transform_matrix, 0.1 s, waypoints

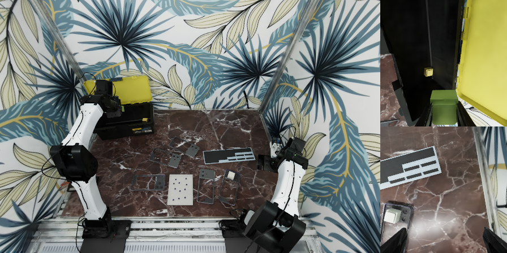R 235 -433 154, 41 -8 -91, -18 -98 1, 93. L 527 316 236, 61 7 -79, 77 14 62, 30. Camera -110 -61 878, 62 -1 -78, -1 -100 0
right matrix: 0.895 -0.180 0.408 0.235 -0.161 -0.984 -0.080 -0.433 0.416 0.006 -0.909 0.154; gripper: 0.093
left matrix: -0.157 0.774 0.613 0.527 0.987 0.142 0.075 0.316 -0.029 0.617 -0.786 0.236; gripper: 0.030

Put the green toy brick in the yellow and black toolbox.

right matrix: 0.899 -0.188 0.396 0.236 -0.168 -0.982 -0.084 -0.433 0.405 0.009 -0.914 0.154
left matrix: -0.162 0.751 0.640 0.588 0.986 0.154 0.070 0.325 -0.046 0.642 -0.765 0.223; gripper: 0.019
